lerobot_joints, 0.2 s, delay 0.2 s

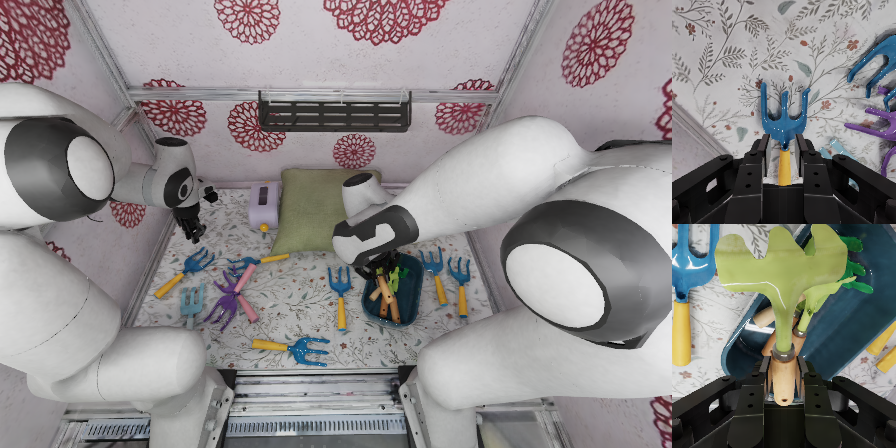R joints 18 -11 11 -159 -5 128 -28, 266 -181 132, -25 -26 -93, 29 -94 18, 21. L joints 0 3 8 -143 16 139 -13, 426 401 129, -14 17 -97, -58 -81 -5, 23. Camera -129 -35 868, 63 -2 -78, -2 -100 1
{"right_j1.pos": 18.1, "right_j2.pos": -10.8, "right_j3.pos": 11.2, "right_j4.pos": -158.7, "right_j5.pos": -5.3, "right_j6.pos": 128.0, "right_j7.pos": -27.6, "right_grip.pos": 25, "left_j1.pos": 0.3, "left_j2.pos": 3.2, "left_j3.pos": 8.4, "left_j4.pos": -143.3, "left_j5.pos": 15.8, "left_j6.pos": 138.7, "left_j7.pos": -13.5, "left_grip.pos": 27}

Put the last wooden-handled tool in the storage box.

{"right_j1.pos": 12.6, "right_j2.pos": -15.8, "right_j3.pos": 5.0, "right_j4.pos": -163.4, "right_j5.pos": -3.0, "right_j6.pos": 129.9, "right_j7.pos": -28.2, "right_grip.pos": 0, "left_j1.pos": 0.3, "left_j2.pos": 3.2, "left_j3.pos": 8.4, "left_j4.pos": -143.3, "left_j5.pos": 15.8, "left_j6.pos": 138.7, "left_j7.pos": -13.5, "left_grip.pos": 26}
